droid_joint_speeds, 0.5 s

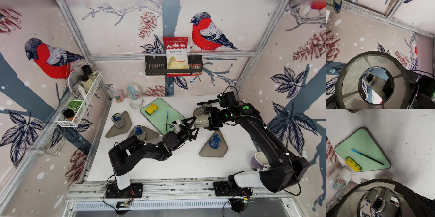R joints 17 78 84 -64 -17 104, 301 -165 254, 38 42 -82, -90 -3 -43, 76. L joints -57 102 45 68 -6 -106, 284 -108 247, 62 -77 17, 13 32 94, 88. Camera -131 70 880, 65 1 -76, -1 -100 -2

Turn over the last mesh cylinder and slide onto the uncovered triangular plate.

[0.11, -0.07, 0.05, -0.20, 0.48, -0.27, 0.21, 0.08, -0.05, -0.19, -0.02, -0.04, -0.25, 0.00]
